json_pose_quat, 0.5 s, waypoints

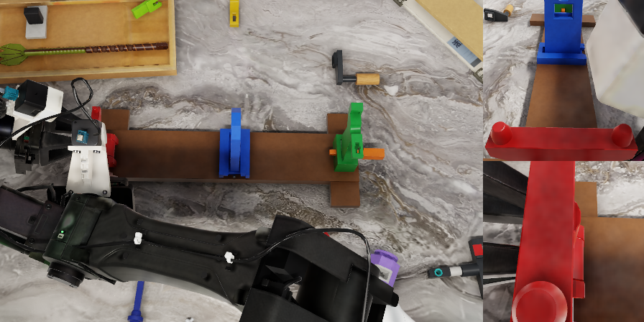R 274 160 37, 70 1 -72, 1 -100 0, 11. L 325 177 67, -1 -97 -26, -100 1 1, 16. Camera -4 -6 834, 36 -2 -93, 1 -100 3
{"right": {"position": [0.274, 0.160, 0.037], "rotation": [0.003, -0.927, -0.007, -0.376], "gripper": 0.011}, "left": {"position": [0.325, 0.177, 0.067], "rotation": [0.434, 0.560, -0.561, 0.428], "gripper": 0.016}}

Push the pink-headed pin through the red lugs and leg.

{"right": {"position": [0.289, 0.162, 0.039], "rotation": [0.003, -0.925, 0.000, -0.381], "gripper": 0.006}, "left": {"position": [0.324, 0.177, 0.067], "rotation": [0.435, 0.560, -0.560, 0.429], "gripper": 0.013}}
